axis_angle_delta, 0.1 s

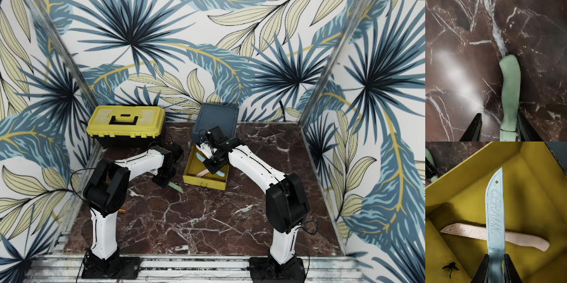R 366 -59 144, 28 28 -92, 71 -71 0, 16. L 348 162 22, 7 19 -98, 88 -47 -2, 39. Camera -102 -60 920, 61 0 -79, 0 -100 1

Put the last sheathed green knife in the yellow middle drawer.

right position: 0.2 0.0 -2.6; rotation: -0.83 0.56 0.00 1.2; gripper: 0.0
left position: 0.9 0.2 -1.3; rotation: 0.38 -0.91 0.14 2.8; gripper: 3.0
